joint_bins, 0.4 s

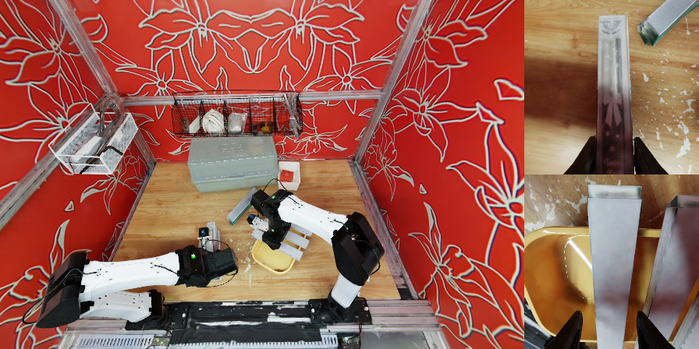R joints 43 96 73 -68 0 -17, 213 -105 100, -1 -1 -100, 86 -52 -1, 48. L joints -71 74 44 -52 -35 -76, 164 129 99, 58 9 -81, 15 -99 -1, 32. Camera -134 -63 859, 67 0 -74, -3 -100 -3

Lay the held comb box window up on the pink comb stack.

127 127 118 137 129 131 137 126 131 123 134 128 126 71
